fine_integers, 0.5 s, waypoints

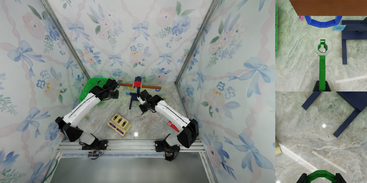R 258 -104 197, 31 22 -93, 57 -82 0, 37. L 344 140 277, 58 -5 -81, -11 -99 -1, 5. Camera -121 -56 898, 63 0 -78, 0 -100 0
25841,-10398,19716,-28380,-8890,-5561,3688,34387,14025,27741,29662,-1688,9545,536

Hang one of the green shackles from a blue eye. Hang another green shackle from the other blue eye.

25750,-10495,19521,-28384,-8955,-5471,2618,35148,13914,28214,29543,-1712,9888,0
